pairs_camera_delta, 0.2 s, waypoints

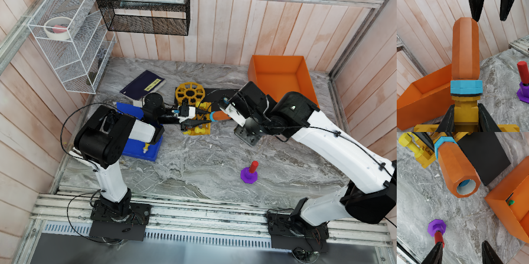R 143 -15 738, -10 3 99, 61 -79 8, 43. L 32 -50 840, 100 3 -5, -4 100 -9, 22. Camera 894, 1 -52 -85

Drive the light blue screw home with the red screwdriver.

R: position x=+7 y=+17 z=+7 rotation rx=-10.6 ry=+4.2 rz=+25.5 grip=+2 | L: position x=+0 y=+0 z=+0 rotation rx=+0.0 ry=-0.1 rz=-0.1 grip=-5
